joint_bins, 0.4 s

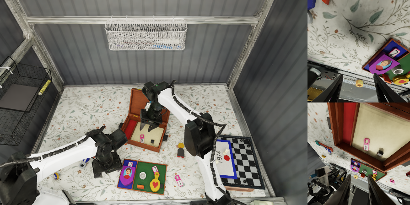R joints 31 128 121 -82 -27 31, 330 -12 132, -24 38 -89, -3 -92 -39, 40. L joints -45 85 56 -67 4 -66, 142 146 77, -13 3 -99, 35 -93 -7, 70. Camera -122 -49 882, 63 -1 -77, -2 -100 0

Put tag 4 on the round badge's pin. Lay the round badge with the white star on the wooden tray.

155 144 128 141 186 147 106 154 107 117 118 122 97 183
